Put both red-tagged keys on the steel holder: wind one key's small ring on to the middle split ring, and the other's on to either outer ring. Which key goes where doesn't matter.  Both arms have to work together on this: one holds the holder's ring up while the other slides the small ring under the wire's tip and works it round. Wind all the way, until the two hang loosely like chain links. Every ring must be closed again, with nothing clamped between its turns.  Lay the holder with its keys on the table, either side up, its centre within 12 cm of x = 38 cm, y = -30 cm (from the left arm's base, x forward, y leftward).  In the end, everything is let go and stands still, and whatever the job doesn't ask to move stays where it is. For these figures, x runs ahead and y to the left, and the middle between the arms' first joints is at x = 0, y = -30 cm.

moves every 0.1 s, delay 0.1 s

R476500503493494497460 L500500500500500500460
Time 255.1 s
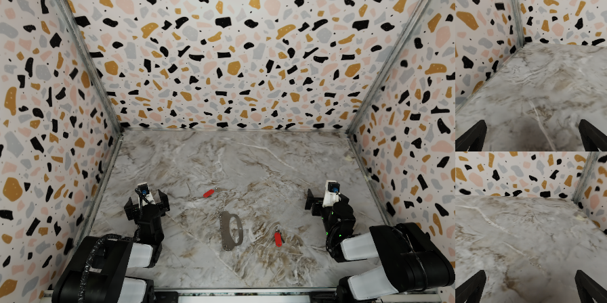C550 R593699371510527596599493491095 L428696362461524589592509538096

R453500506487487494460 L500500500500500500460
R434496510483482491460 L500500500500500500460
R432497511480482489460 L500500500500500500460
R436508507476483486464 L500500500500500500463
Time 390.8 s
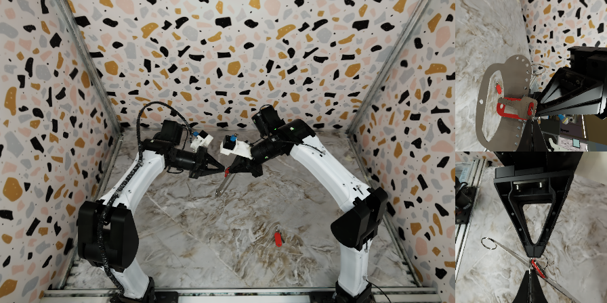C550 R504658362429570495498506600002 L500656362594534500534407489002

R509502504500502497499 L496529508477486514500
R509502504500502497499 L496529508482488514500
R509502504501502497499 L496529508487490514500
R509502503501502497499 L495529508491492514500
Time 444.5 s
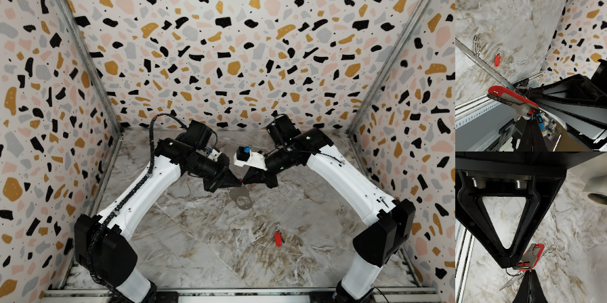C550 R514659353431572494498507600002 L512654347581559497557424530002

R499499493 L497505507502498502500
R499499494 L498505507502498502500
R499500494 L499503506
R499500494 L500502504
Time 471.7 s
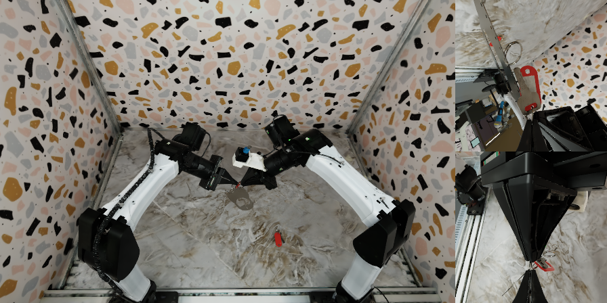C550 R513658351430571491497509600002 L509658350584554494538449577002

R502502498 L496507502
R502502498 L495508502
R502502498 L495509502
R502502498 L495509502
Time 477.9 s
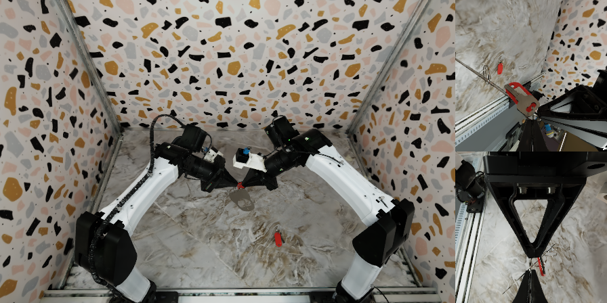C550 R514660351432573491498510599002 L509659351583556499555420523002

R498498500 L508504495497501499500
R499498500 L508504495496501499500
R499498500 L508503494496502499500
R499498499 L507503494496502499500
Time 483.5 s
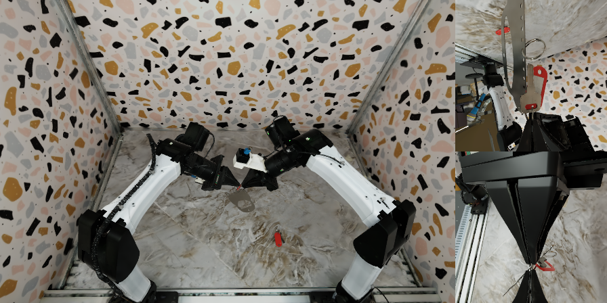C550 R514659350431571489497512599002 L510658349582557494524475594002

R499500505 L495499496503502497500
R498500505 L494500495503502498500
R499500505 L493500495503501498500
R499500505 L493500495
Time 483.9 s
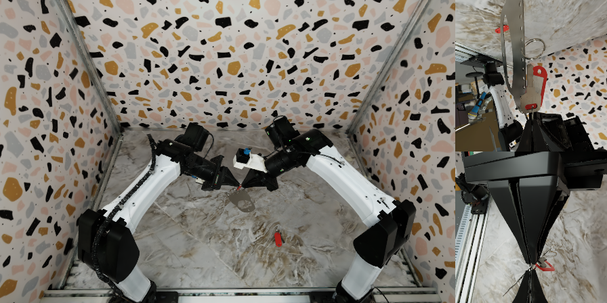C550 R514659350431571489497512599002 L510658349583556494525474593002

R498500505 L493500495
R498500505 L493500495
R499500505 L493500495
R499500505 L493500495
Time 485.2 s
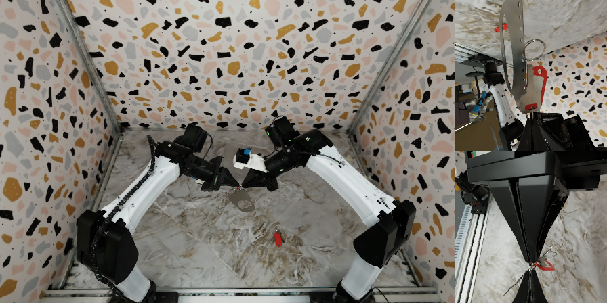C550 R514659350431571489497512599002 L510658349584554493525473593002

R499500505 L489505495
R499500505 L488506495
R499500505 L487507495
R499500504 L487508495
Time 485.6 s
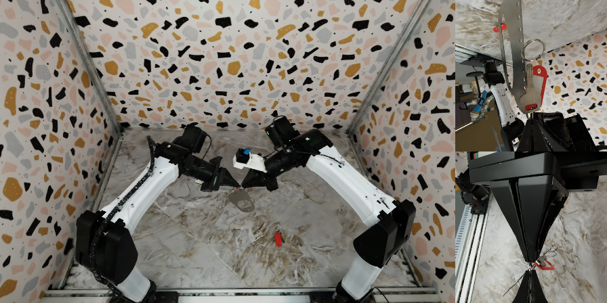C550 R513659350430571489496512599002 L510658349585553494525471592002

R500500504 L486509495500499503500
R500501504 L486510495500499503500
R500501504 L487510495500499504500
R501501504 L487510495499498504500
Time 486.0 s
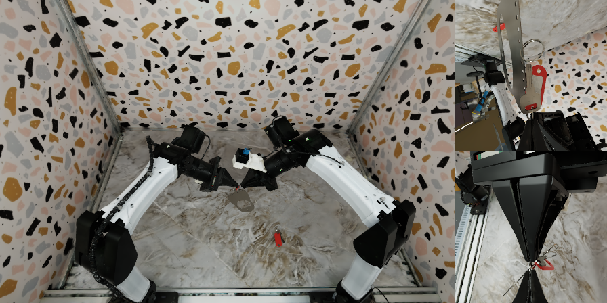C550 R513658350430571489496511599002 L509658349585552493526470592002

R501501504 L487510495499498504500
R501501504 L487510495499498505500
R501501504 L487510495499498505500
R501501504 L488510495499498505500
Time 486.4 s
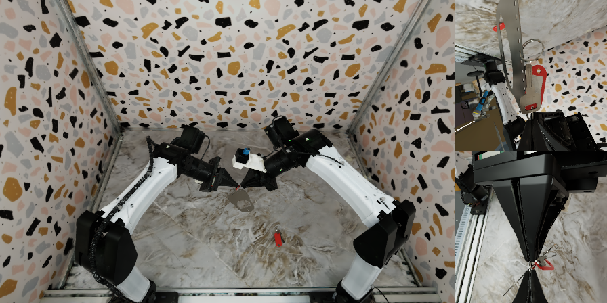C550 R513658350430571489496511599002 L509658349585552493526470592002

R501501504 L488510495499497505500
R501501504 L487510495499497505500
R501501504 L487511495499497505500
R501501504 L486512496499497505500
R501501505 L485513496498497505500
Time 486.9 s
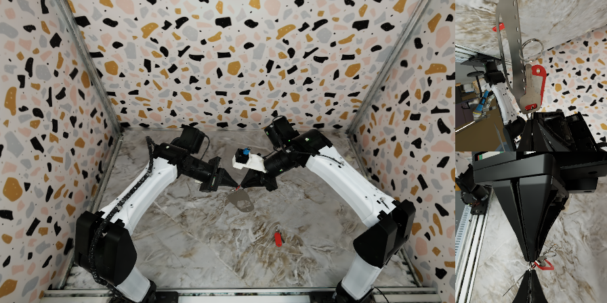C550 R513658349430571489496511599002 L509658348586551493526469592002

R501501505 L484513496498497505500
R501501505 L484514496498497505500
R502501505 L483515496499497506500
R502501505 L483516496499497506500
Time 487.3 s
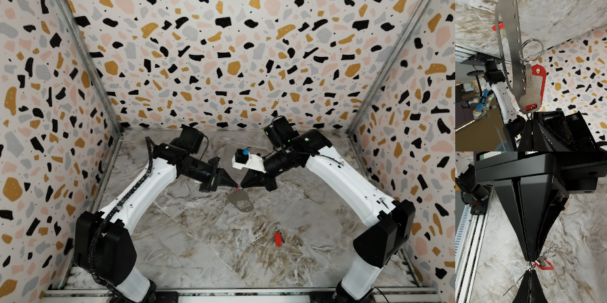C550 R512659349430571489496511599002 L509658348586550493526469592002

R502501505 L483517496499497507500
R503501505 L482518496498497507500
R503500505 L482518496498497507500
R503501505 L481519496498497507500
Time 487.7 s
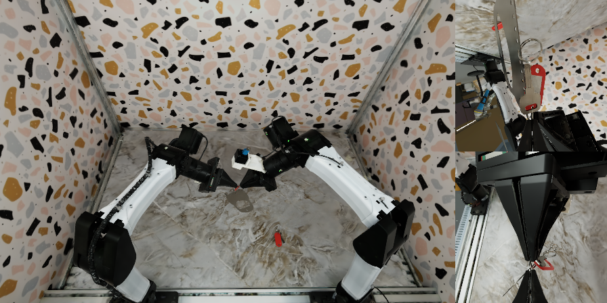C550 R512658349430571489495511599002 L508658348587549493526467591002

R504501505 L481520496497496508500
R504501505 L481520497497496508500
R505500505 L482520497497496509500
R505500505 L482520497497495509500
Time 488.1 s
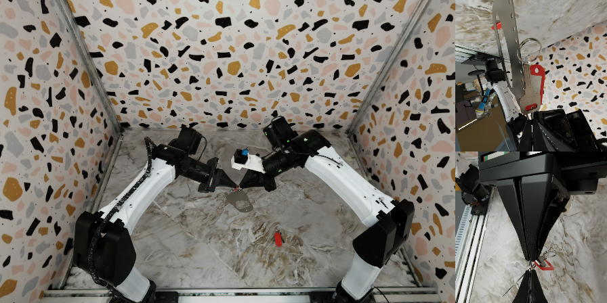C550 R512659349430570489495511599002 L508658348587549492526467591002

R505500505 L482520497497495509500
R505500505 L482520497497495509500
R505500505 L482520497496495509500
R505500505 L482520497496495509500
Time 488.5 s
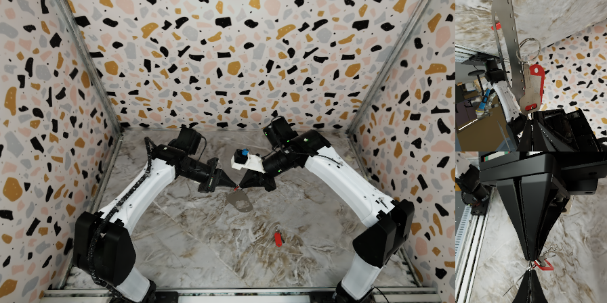C550 R512659349430570489495511599002 L508658348587548493526466590002

R505500505 L482520497496495509500
R505500505 L481519497496495509500
R505500505 L480519497496495509500
R505500505 L479518498496495509500
R505500505 L478518498496495509500
R505501505 L478518497496495510500
R506501505 L477518497496495510500
R506500505 L478518497496495510500
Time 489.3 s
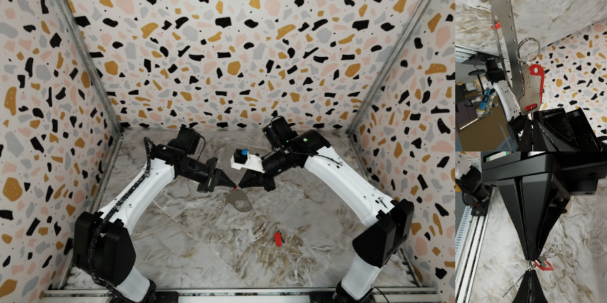C550 R511658349429570488494511599002 L507658348588548492527466590002

R507500505 L479517497496495510500
R508501505501502498500 L480518497496495510500
R508501505501502498500 L480518498496495510500
R507500505 L482518498497495511500
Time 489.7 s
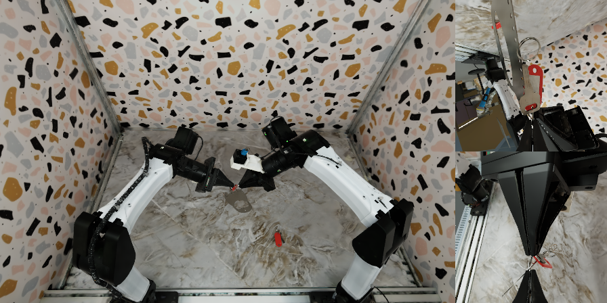C550 R511659350430570489494510599002 L506658348588547492526466590002

R507499504 L482518498497495511500
R507499504 L482518498496495511500
R507499504 L482518498496495511500
R507499504 L482518498496495511500
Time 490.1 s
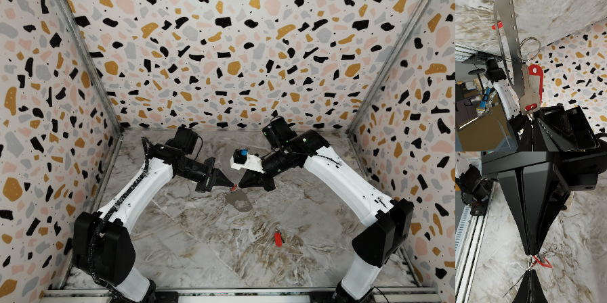C550 R511659349430570488494510599002 L506658348588547492526466590002

R507499504 L483518498497495511500
R507499504 L483518498497495511500
R507499504 L483521499497495511500
R507499504 L484523499497495511500
R507499504 L485525499497495511500
R507499504 L485528499497495511500
R507499504 L486530499497495511500
R507499504 L487532499496495511500
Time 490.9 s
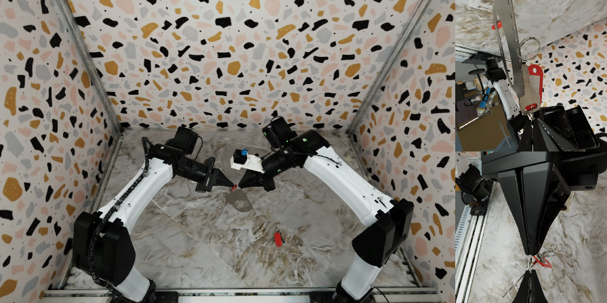C550 R511659350430571489494510599002 L506658349588547492526465590002

R507499503 L486531498502498511500
R506497503 L485529498509502511500
R505497503 L485528498514505512500
R505496503 L484527498518506512500
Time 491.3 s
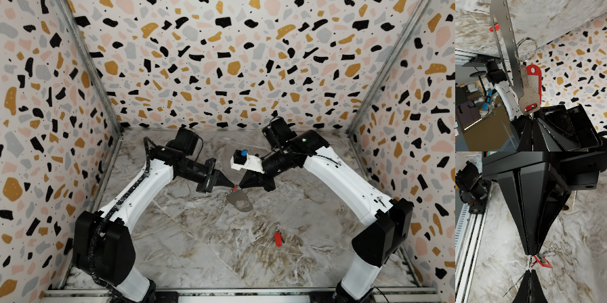C550 R512660350431571489495510599002 L507659349589546492529458586002

R505496503 L485527498519507512500
R505496503 L485527499521508512500
R505496503 L484527499522508512500
R505496503 L484526499522508512500
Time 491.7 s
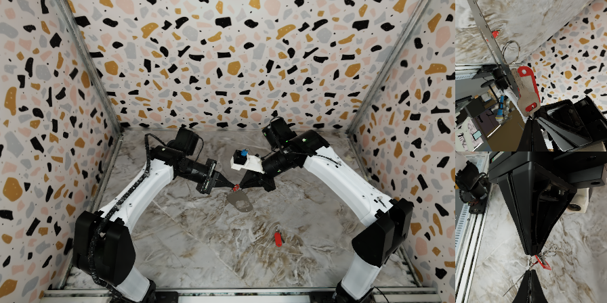C550 R512660350431571489495511599002 L507659349588546492537441572002

R505495503 L484526499522508513500
R505496503 L484526499523508513500
R505495503 L484526499523508513500
R504495504 L484525500524507513500
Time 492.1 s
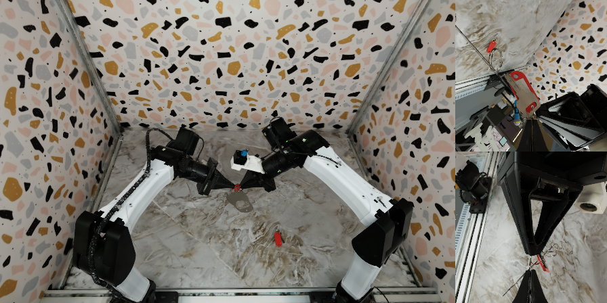C550 R512660350431572489495511599002 L507659349588546493543426552002

R504495504 L484525500524507513500
R504495504 L484525500524508513500
R504495504 L484526500517504512500
R504495504 L484526500511501512500
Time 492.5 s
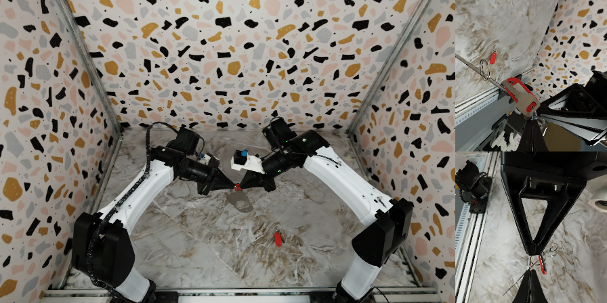C550 R512660350431572489495511599002 L507659349588547494547417531002

R504495504 L484526500505498513500
R504495504 L484526499503497513500
R504495504 L484526499501496513500
R504495504 L484526499501495513500
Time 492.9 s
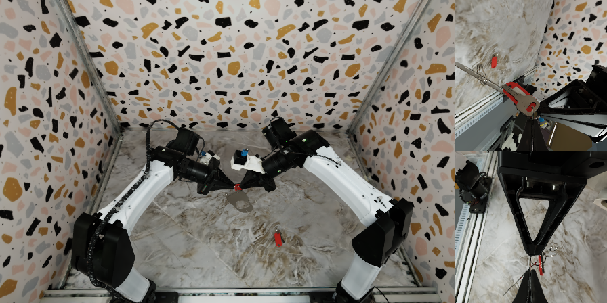C550 R512660350431572489495511599002 L507659349588547494547415525002

R504495504 L484526500500495513500
R504495504 L484526499500495513500
R504495504 L484526499500495513500
R504495504 L484526499500495513500
R504495504 L485528500500495513500
R504495503 L487530501500495513500
R504495503 L489531502500495513500
R503495503 L489533503499495513500
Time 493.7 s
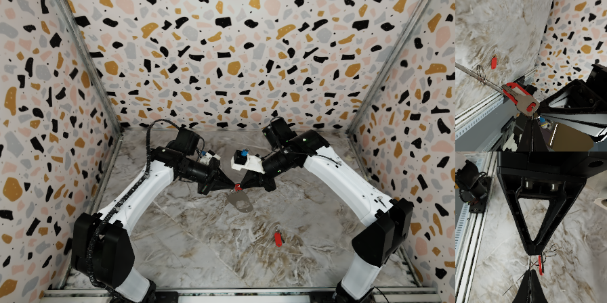C550 R513660350431572489496511599002 L508659349588547495547415524002

R502494503 L490534503499495514500
R502494503 L491535504498494514500
R501494502 L492537504498494513500
R500493502 L492538505497494513500
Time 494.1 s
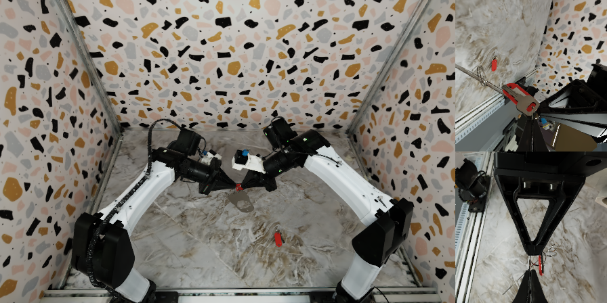C550 R513661350432573489497511599002 L509660350588547495547415522002

R499493501 L491537504503497513500
R498492501502500503500 L490535503509500513500
R497492501502500503500 L489536502508499513500
R497492500502499503500 L488535502505498514500
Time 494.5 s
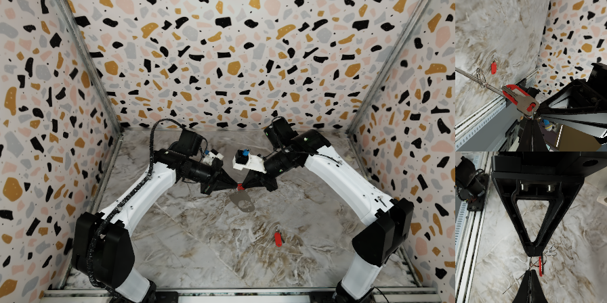C550 R514661351433573490498511599002 L510661350588547496547413516002

R496491500502499504500 L487534502502496514500
R496491499502499504500 L486533501500496514500
R496491499501499504500 L486533501500495514500
R496491499502499504500 L486533501499495514500
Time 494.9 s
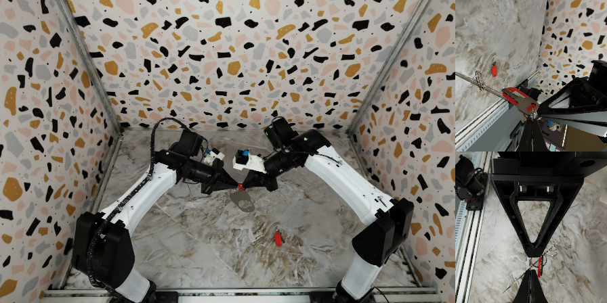C550 R514661351433574490498511599002 L510661350588547496547412513002

R496491499502499504500 L486533501499495514500
R496491500502499504500 L486533501499495514500
R496491499502499504500 L485529506499495514500
R496492499501499504500 L484524510499495514500
R496492500502499503500 L483520516499495514500
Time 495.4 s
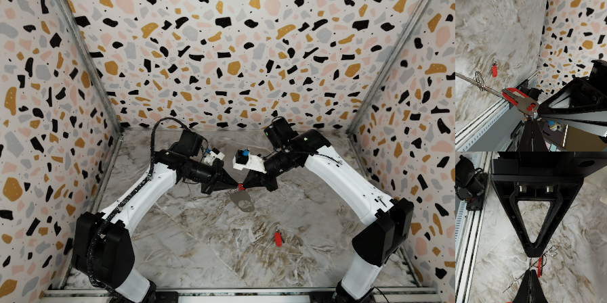C550 R514661351432573490497511599002 L509660350588547496547413513002

R497493500502499503500 L483518520499495513500
R498495497 L484518526499495513500
R499497494 L484519530500495512500
R500499491497499499500 L485514536501495511500
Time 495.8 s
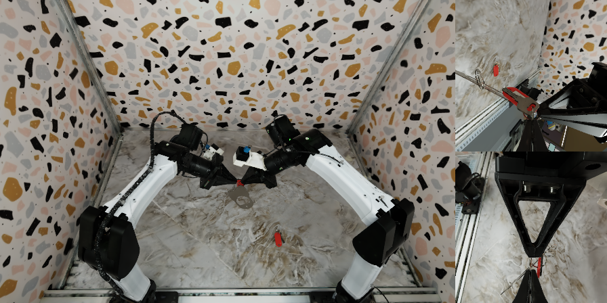C550 R513659354429571495498506600002 L509658354587549494550415516002

R501501488496499498500 L484509541503495511500
R502503485494498497500 L480499543505494511500
R504506486493499496500 L474490541506494510500
R506510490493500495500 L463484531506494510500
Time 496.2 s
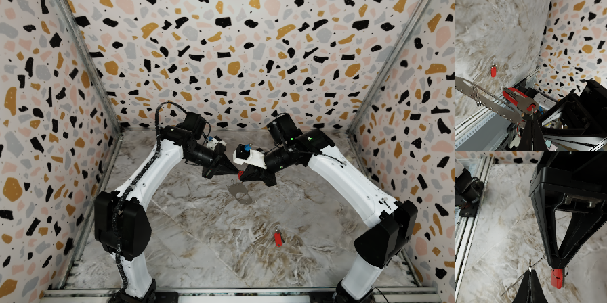C550 R512656353427568495496503600002 L509653362586550492551416517002

R506513493493501494500 L455483523505494510500
R505511495494501495500 L461497515503495510500
R504510497496501496500 L470510511502496510500
R502508500498501497500 L479520510502497510500
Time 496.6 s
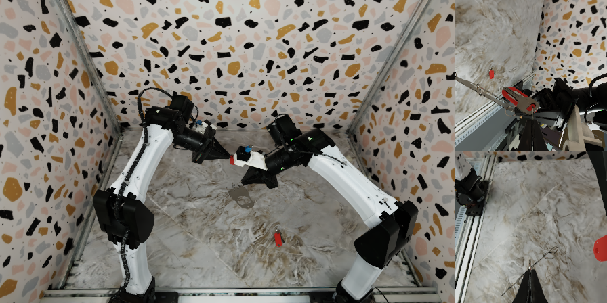C550 R513657351429570492497508600002 L502643365586550495550415517002

R501507502 L483522513503497510500
R500507502 L484520516505496509500
R500506502 L484519517505496509500
R500506502 L486518516505496509500
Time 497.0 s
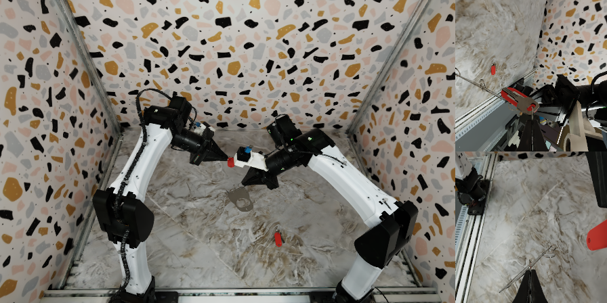C550 R514657351430571492497509600002 L501644364586550493551416517002

R500506502 L488517515504496509500
R500505502 L491515511504497508500
R500505502 L494510507503498506500
R499504502 L496507504502498505500
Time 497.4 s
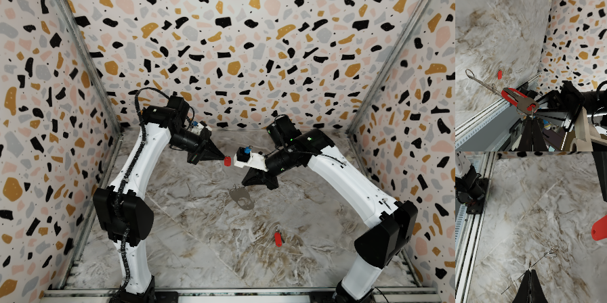C550 R514658351431572492497509600002 L499648367583555497555418516002

R499502501 L497503502501499503500
L499501501
hold
hold
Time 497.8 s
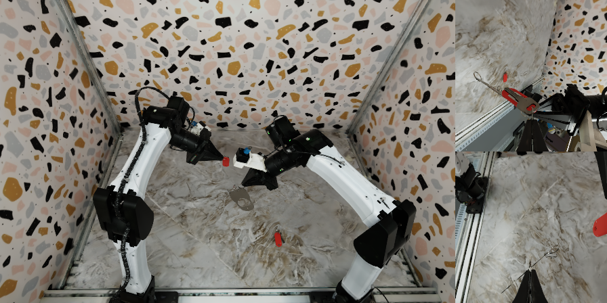C550 R514659351431572492498509600002 L498649368582558498557419516002

L500498499
L500498499
L500498499
L500498499
L500498499
L501498499
L501498500
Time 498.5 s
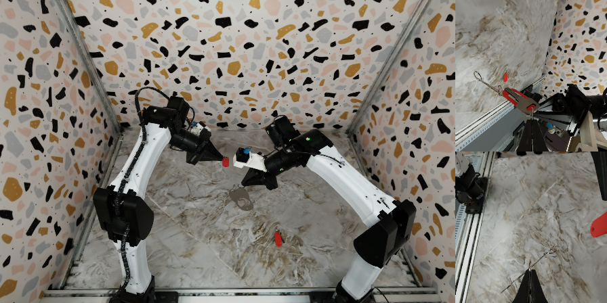C550 R513659351431572492498509600002 L498649368582558498557420516002

L501498500
hold
hold
hold
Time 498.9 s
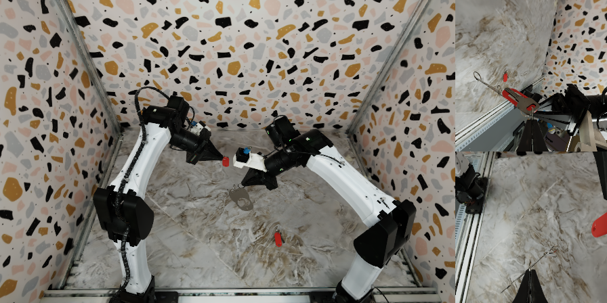C550 R513659351431572492498509600002 L498649368582558498557420516002

L499507491501501500500
L497514483501502501500
L495520475502503502500
L495515472506504502500
L495512472510505501500
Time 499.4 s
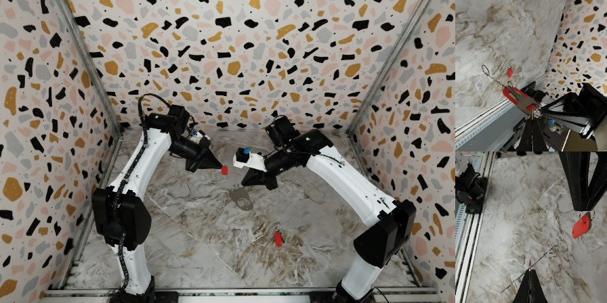C550 R513659351431572492498509600002 L496657362581559493559422519002

L494514474511505502500
L494517475510505503500
L494520476509505504500
L496521476509505504500
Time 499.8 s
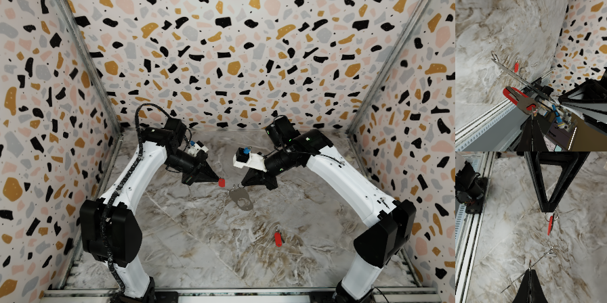C550 R513659351431572492498509600002 L494662353580560493560421514002

L498521475509505504500
L504520476509505504500
L509518478509505504500
L516517481509505504500
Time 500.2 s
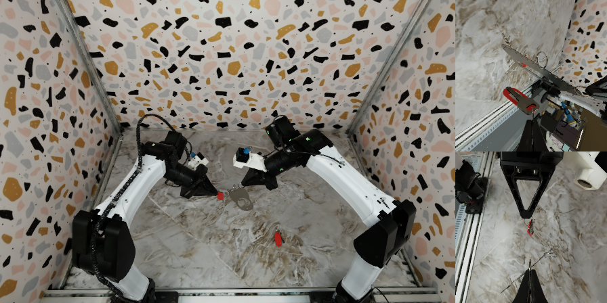C550 R513659351431572492498509600002 L495668345578562491563423507002

L520517483508504504500
L521516486507502504500
L518513489506500504500
L515510493505499503500
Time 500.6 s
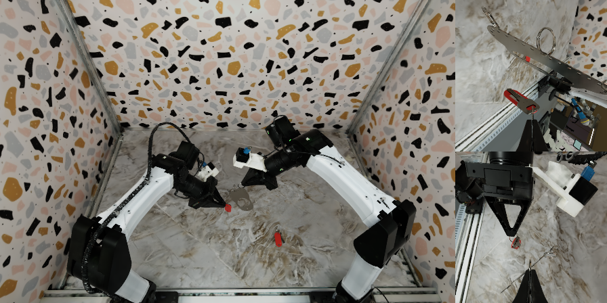C550 R513659351431572492498509600002 L502674338575565488565424500002

L509506497505498502500
L507506498504498502500
L506506497504498502500
L507505495504499502500
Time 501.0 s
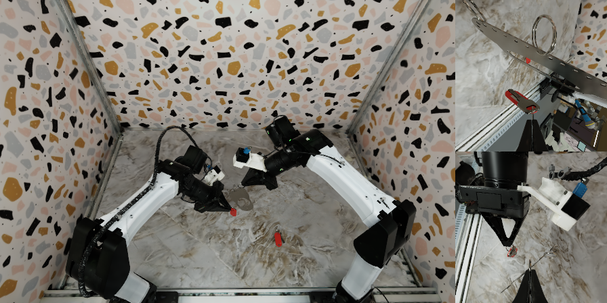C550 R513659351431572492498509600002 L505675337574566489566425498002

L507505495504499502500
L506504495504499502500
L505505496504499502500
L505505496504499501500
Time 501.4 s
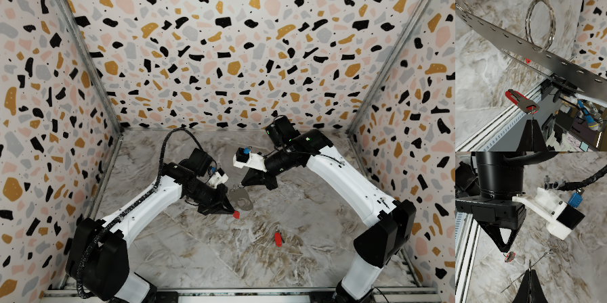C550 R513659351431572492498509600002 L507677336573567488567426497002

L503503497504498501500
L501502498503498501500
L500500500503498501500
L499500500503498501500
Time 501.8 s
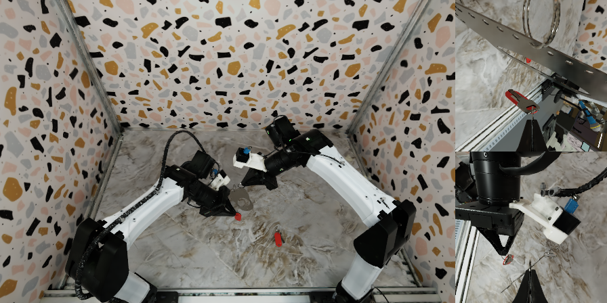C550 R513659351431572492498509600002 L508678335573567488567426497002

L499500500503499501500
L499498503503499501500
L499496506503499500500
L499494509
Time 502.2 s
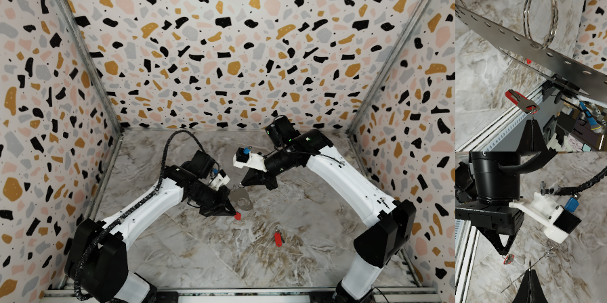C550 R513659351431572492498509600002 L508678335573568489568427496002

L499492512
L499492511
L499496509
L498500505
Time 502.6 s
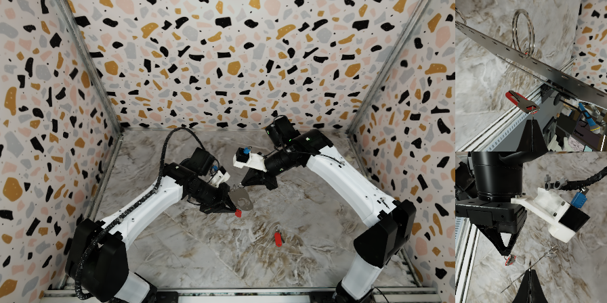C550 R513659351431572492498509600002 L508675337573567491567426495002

L499501503
L499500503
L499500504
L499500503
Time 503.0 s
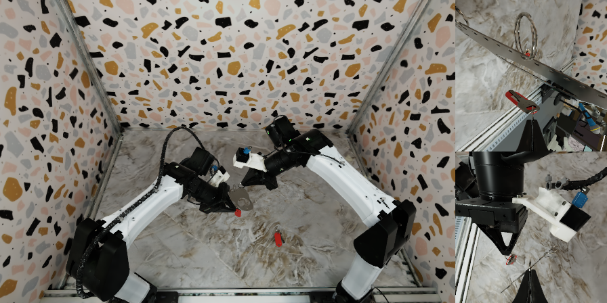C550 R513659351431572492498509600002 L508676338573568491568426495002

L500500502
hold
hold
hold
